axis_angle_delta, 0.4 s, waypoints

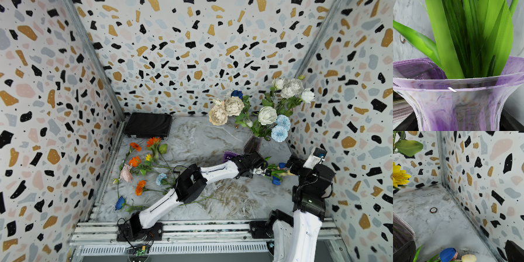R 224 -431 265, 85 -46 -25, -47 -88 1, 93. L 310 -264 56, 49 -47 -73, -73 23 -64, 72. Camera -130 61 881, 64 -2 -76, -2 -100 1

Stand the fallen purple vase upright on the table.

right position: 0.0 0.0 0.0
left position: 0.4 0.2 2.3; rotation: -0.90 0.39 0.21 9.5; gripper: 6.2
